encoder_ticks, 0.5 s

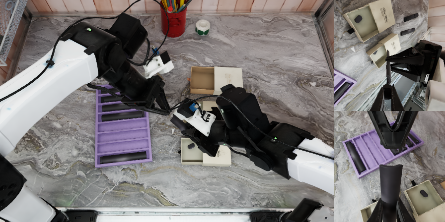R joints 40 74 39 -10 -18 -17, 230 -39 118, 31 67 -67, 91 -42 -1, 20. L joints -30 104 90 -67 42 -10, 259 20 179, -24 -63 -74, -31 -67 67, 11. Camera 29 8 693, 40 1 -92, 0 -100 -1
2509,2888,2491,1939,1849,1855,20,1703,3229,3070,1286,2527,1932,11

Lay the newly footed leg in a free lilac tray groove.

2508,2886,2491,1939,1849,1855,0,1697,3225,3055,1303,2525,1922,0
